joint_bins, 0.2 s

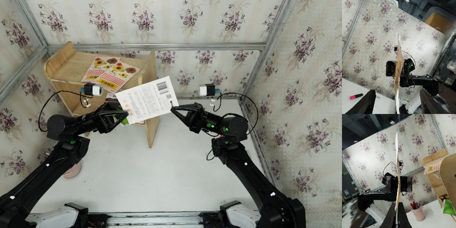R joints 17 68 53 52 -58 61, 242 -79 464, 16 93 32, 90 0 -44, 2. L joints -18 68 54 50 59 -61, 241 74 461, 13 -94 30, -89 2 45, 61. Camera -132 -58 884, 64 -2 -76, -1 -100 1

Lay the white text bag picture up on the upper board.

128 128 128 127 128 128 0 139 125 120 143 137 115 176
